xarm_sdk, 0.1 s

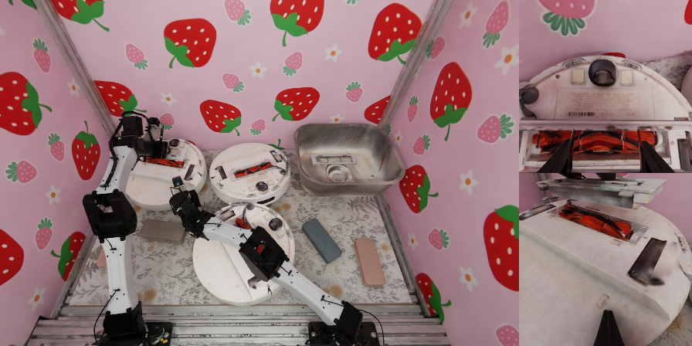R 481 249 69, 88 38 -28, 40 -92 0, 0. L 627 341 157, 66 -16 -73, -20 -98 3, 63. Camera -132 -45 908, 65 -1 -76, -1 -100 1
right.set_servo_cartesian([481.2, 249.4, 68.7, 179.0, -73.8, 24.4])
right.set_gripper_position(0)
left.set_servo_cartesian([626.9, 340.8, 156.9, 177.6, -43.0, -9.9])
left.set_gripper_position(553)

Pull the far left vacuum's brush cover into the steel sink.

right.set_servo_cartesian([478.6, 244.2, 103.3, 179.0, -74.0, 26.3])
right.set_gripper_position(133)
left.set_servo_cartesian([619.7, 307.8, 202.0, 161.2, -45.3, -2.4])
left.set_gripper_position(386)
